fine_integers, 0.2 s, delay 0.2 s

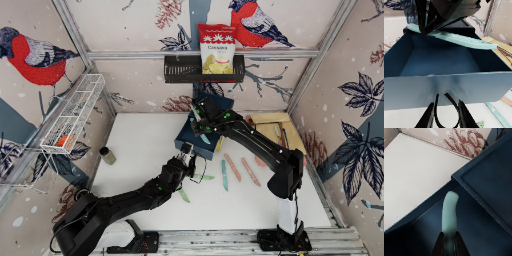R 419 39 247, 58 32 -74, 44 -90 -4, 16. L 303 64 188, 85 -45 -27, -47 -88 0, 28. Camera -125 66 884, 64 0 -77, -1 -100 0
41907,3905,24705,-26929,-6021,-10148,1572,30294,6401,18839,22293,-5504,16845,2769

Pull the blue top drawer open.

42200,3815,20556,-26910,-6057,-10074,0,30290,6405,18822,22308,-5512,16833,1208
